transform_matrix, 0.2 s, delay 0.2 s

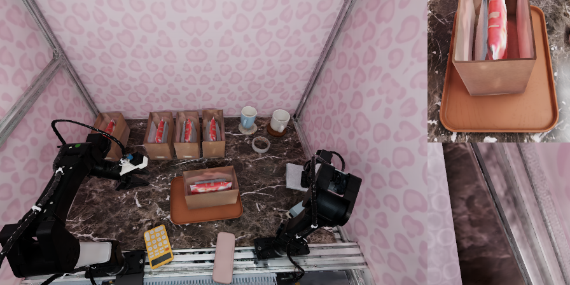R 238 -528 27, 19 -40 -90, -41 -86 30, 0. L 224 171 233, 1 -78 -62, -100 -1 0, 39. Camera -137 -26 881, 61 -7 -79, -10 -100 1
right matrix: 0.893 -0.409 0.187 0.238 -0.311 -0.862 -0.401 -0.528 0.325 0.300 -0.897 0.027; gripper: 0.000
left matrix: 0.011 -1.000 0.010 0.224 -0.622 -0.014 -0.782 0.171 0.783 0.003 -0.623 0.233; gripper: 0.039

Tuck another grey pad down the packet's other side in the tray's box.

right matrix: 0.891 -0.411 0.192 0.239 -0.309 -0.860 -0.405 -0.530 0.332 0.302 -0.894 0.029
left matrix: 0.012 -1.000 0.009 0.223 -0.623 -0.014 -0.782 0.171 0.782 0.004 -0.623 0.232; gripper: 0.040
